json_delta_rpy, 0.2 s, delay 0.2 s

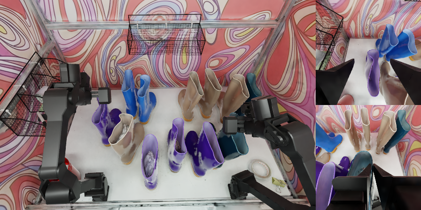R 181 -275 300, 69 4 -73, 2 -100 -3, 3. L 287 312 348, 71 1 -71, 2 -100 0, 86. Camera -208 43 874, 64 0 -77, -1 -100 -1

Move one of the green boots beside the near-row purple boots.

{"right": {"position": {"x": 1.2, "y": 0.0, "z": 0.7}, "rotation": {"roll": 0.0, "pitch": 0.0, "yaw": -0.2}, "grip": 0.00}}
